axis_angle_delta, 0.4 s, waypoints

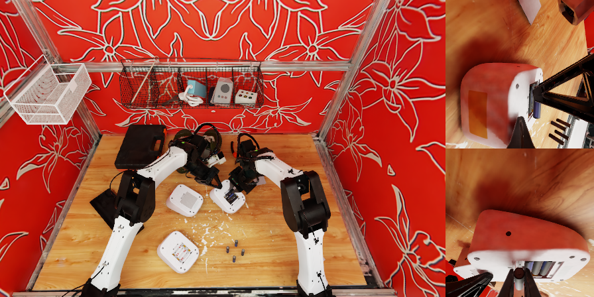R 394 -88 59, 2 44 -90, -66 -67 -34, 9. L 407 -34 66, -22 -68 -70, -50 -54 68, 0. Camera -110 -45 873, 67 0 -75, 0 -100 0

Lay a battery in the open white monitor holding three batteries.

right position: -0.2 0.3 -0.4; rotation: -0.82 0.57 0.07 0.5; gripper: 0.0
left position: 0.0 0.7 -2.2; rotation: 0.98 0.14 0.11 3.6
